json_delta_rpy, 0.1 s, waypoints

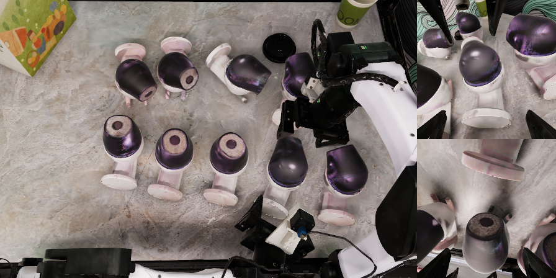R 278 -233 121, -15 24 -96, -12 -97 -23, 87. L 129 -182 95, 85 -33 -40, -45 -86 -24, 93. Camera -1 -21 828, 37 -3 -93, -1 -100 2

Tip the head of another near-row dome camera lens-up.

{"right": {"position": {"x": 0.0, "y": 2.3, "z": -1.9}, "rotation": {"roll": 0.6, "pitch": 0.3, "yaw": -0.5}, "grip": 0.91}, "left": {"position": {"x": 2.1, "y": 2.1, "z": -3.9}, "rotation": {"roll": -0.3, "pitch": 0.6, "yaw": 0.4}, "grip": 1.00}}
